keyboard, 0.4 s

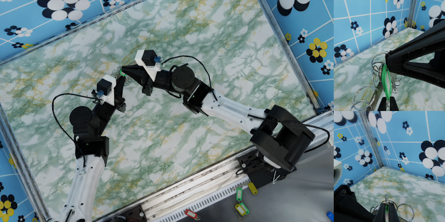R -120 612 149, -97 2 26, 25 28 93, 3. L -143 657 128, 42 25 87, 90 -2 -43, 4. Camera 815, 0 100 4, 100 0 0

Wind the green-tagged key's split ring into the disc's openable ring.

R> r1 x3 L> x1
